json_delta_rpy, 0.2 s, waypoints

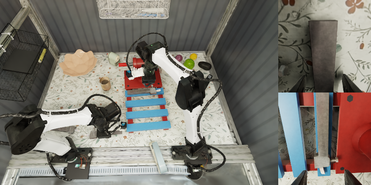R 356 -85 153, 5 10 -99, 100 6 5, 49. L 115 136 17, 1 -6 -100, -100 -6 0, 54. Camera -177 -38 863, 54 -1 -84, -2 -100 -1

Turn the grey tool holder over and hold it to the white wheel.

{"right": {"position": {"x": -1.5, "y": 2.0, "z": 2.1}, "rotation": {"roll": 2.4, "pitch": -0.9, "yaw": 1.5}, "grip": 0.51}, "left": {"position": {"x": 0.2, "y": 0.1, "z": 0.2}, "rotation": {"roll": -0.2, "pitch": 0.2, "yaw": 0.2}, "grip": 0.12}}
